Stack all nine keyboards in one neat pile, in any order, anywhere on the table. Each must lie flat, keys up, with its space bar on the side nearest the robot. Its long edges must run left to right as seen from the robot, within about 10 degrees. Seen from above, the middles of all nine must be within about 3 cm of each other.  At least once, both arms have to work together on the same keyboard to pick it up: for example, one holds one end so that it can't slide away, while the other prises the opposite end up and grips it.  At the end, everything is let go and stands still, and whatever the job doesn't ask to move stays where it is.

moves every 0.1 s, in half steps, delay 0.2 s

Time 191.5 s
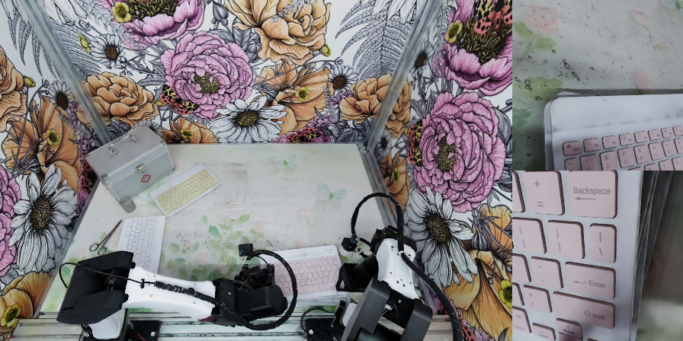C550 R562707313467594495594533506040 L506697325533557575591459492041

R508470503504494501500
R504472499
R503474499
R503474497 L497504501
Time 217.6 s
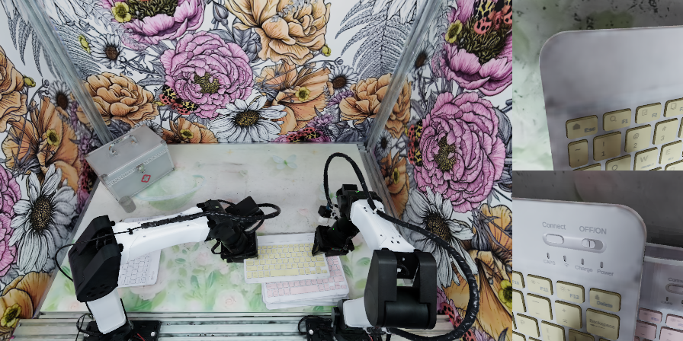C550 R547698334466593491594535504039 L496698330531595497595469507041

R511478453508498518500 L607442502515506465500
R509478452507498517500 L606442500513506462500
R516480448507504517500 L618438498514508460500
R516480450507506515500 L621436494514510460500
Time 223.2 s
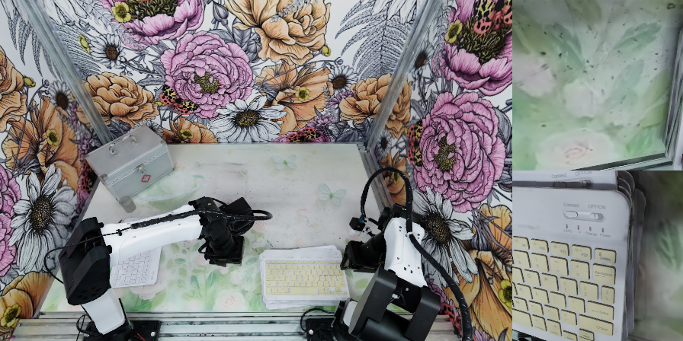C550 R564695323466594499594534499039 L478696327515598490599484495041

L403498480485514514500
L421496482487512512500
L420496480487514512500
L418498479487514512500
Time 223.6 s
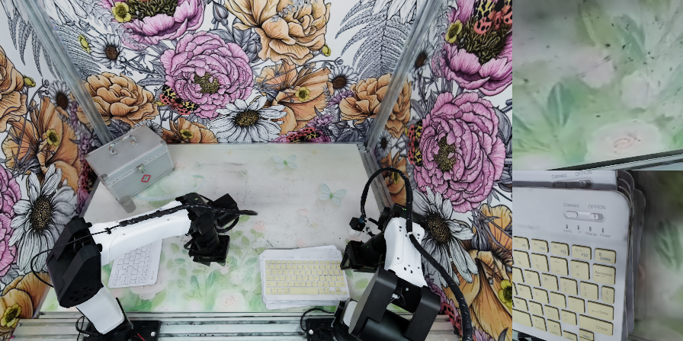C550 R564695323466594499594534499039 L466697327509599485599490491041

L400502481486514516500
L417498483489512513500
L417498483490514516500
L413498482490514516500
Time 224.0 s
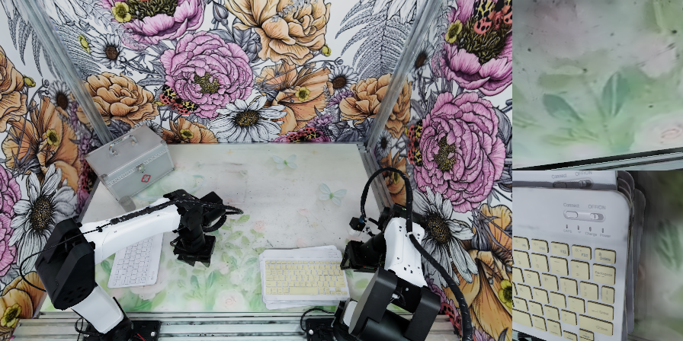C550 R564695323466594499594534499039 L455698327503598480599495487041

L400502483487514519500
L418500481488512515500
L418500481488514515500
L414500480488514515500
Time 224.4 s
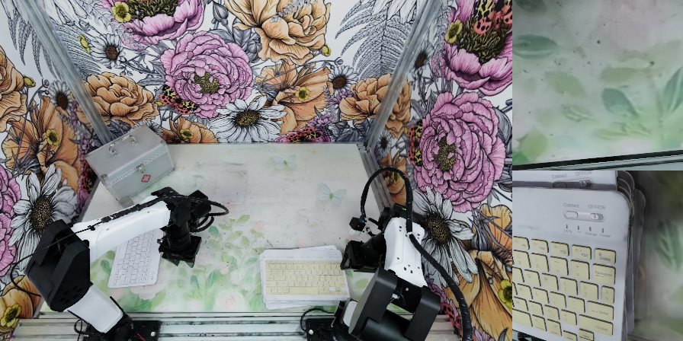C550 R564695323466594499594534499039 L443699327495597477599501484041

L399500481487514519500
L419498482488512515500
L420500480488516517500
L416502480488516517500
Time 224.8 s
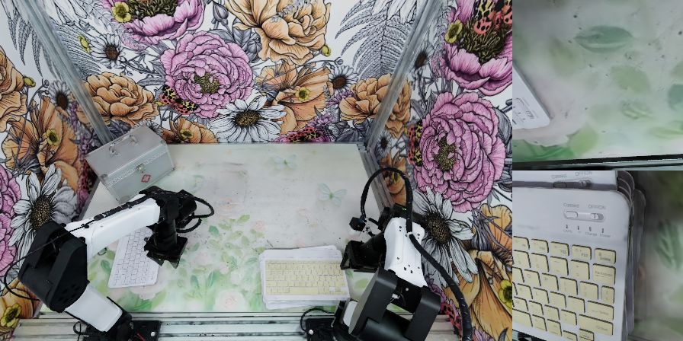C550 R564695323466594499594534499039 L431701327488596474598507480041

L401504479485516518500
L420500480488512515500
L421500482488514515500
L417502483488516517500
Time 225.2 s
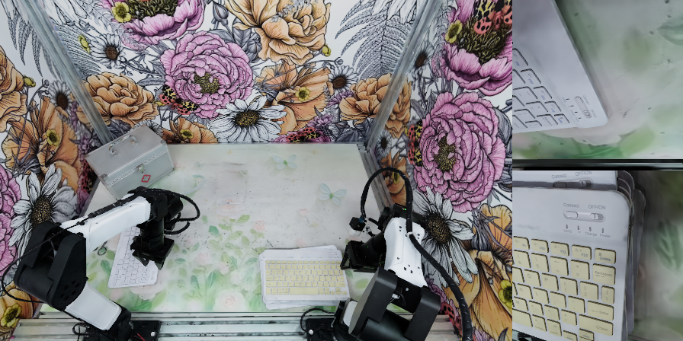C550 R564695323466594499594534499039 L418703327480594471596512475041

L408506484485514518500
L424504486488514515500
L436506488489514513500
L445508489490514511500
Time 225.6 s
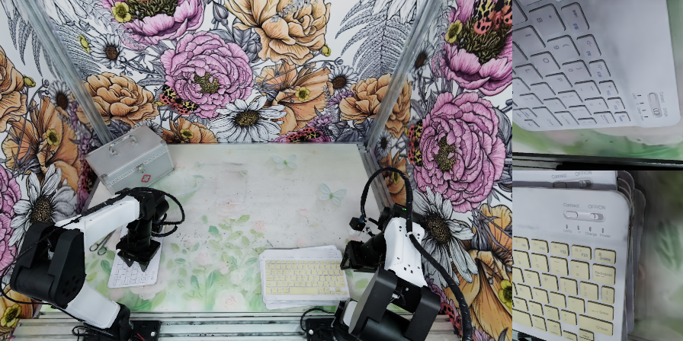C550 R564695323466594499594534499039 L406704326473591468594518471041

L449510488490512511500
L455508488490510509500
L464508489491508507500
L468506489491506507500
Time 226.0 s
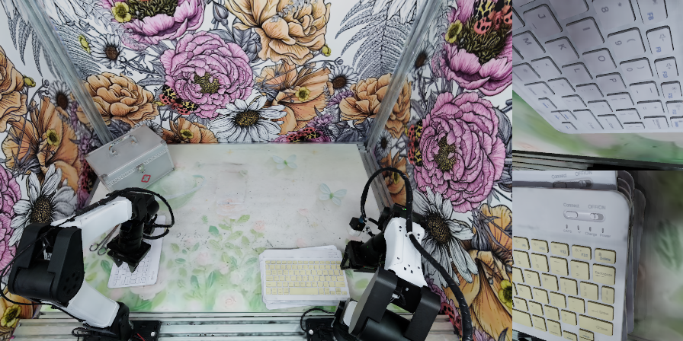C550 R564695323466594499594534499039 L399705327467589468591522466041

L473508486489506507500
L476508485489506507500
L478508486490504505500
L478506486490504505500
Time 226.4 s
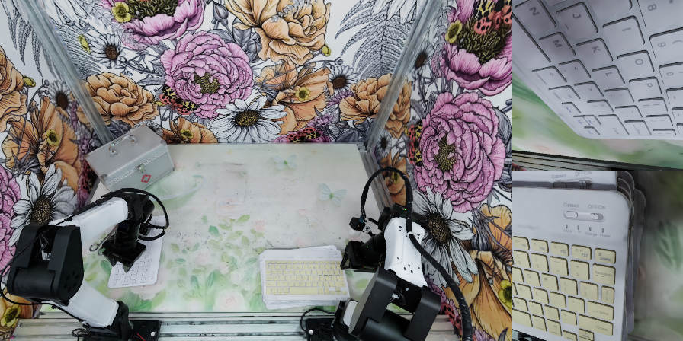C550 R564695323466594499594534499039 L395706327464588468590524463041

L482504485490502505500
L489504483490502503500
L493502483490502503500
L495502483491500501500
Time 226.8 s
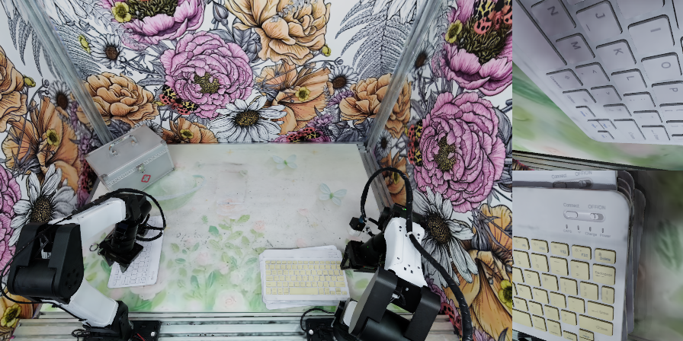C550 R564695323466594499594534499039 L393707327462587468589525462041

L495502483491500501500
L495502483491500501500
L497502484491500501500
L498500487493500502500
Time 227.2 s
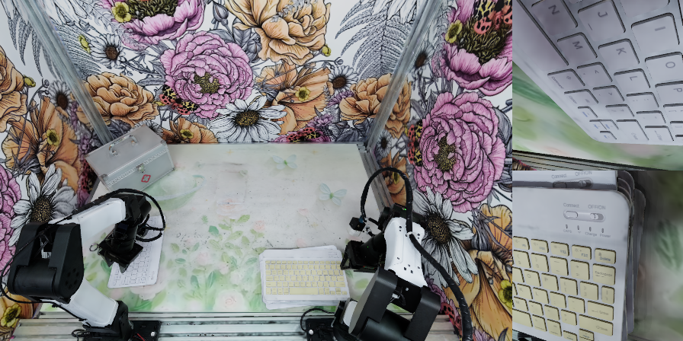C550 R564695323466594499594534499039 L392707327462587468589525461041

L499498491
L501496492
L500498494
L501498496
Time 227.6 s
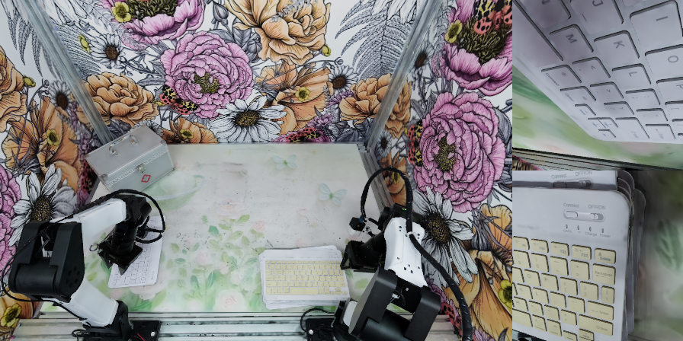C550 R564695323466594499594534499039 L392707326462586466589524461041

hold
hold
hold
hold
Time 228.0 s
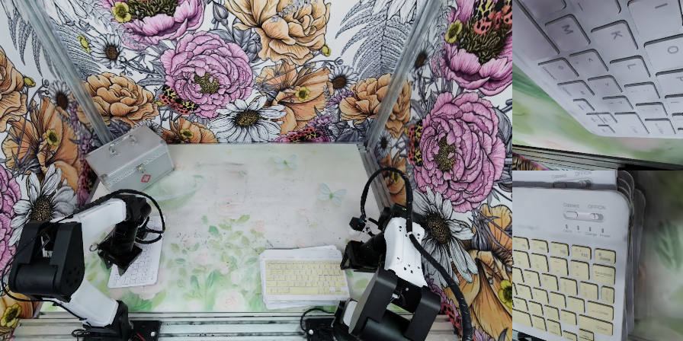C550 R564695323466594499594534499039 L392707325461585465589524460041

L501528498
L501554496
L503562503505498498500
L505556521514496497500
L510540538521496495500
